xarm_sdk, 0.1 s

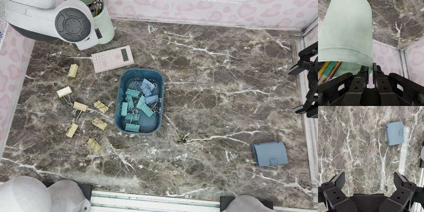R 335 -305 313, 1 1 -100, -100 -2 -1, 85. L 628 317 173, 66 36 -66, -49 87 -1, 6. Camera 147 -3 754, 28 2 -96, 8 -100 0
right.set_servo_cartesian([334.9, -305.3, 312.5, -179.5, 0.6, -89.1])
right.set_gripper_position(849)
left.set_servo_cartesian([627.6, 317.4, 172.7, -179.4, 48.6, -150.2])
left.set_gripper_position(65)

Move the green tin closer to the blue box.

left.set_servo_cartesian([605.4, 318.5, 190.4, -179.7, 48.0, -149.8])
left.set_gripper_position(5)
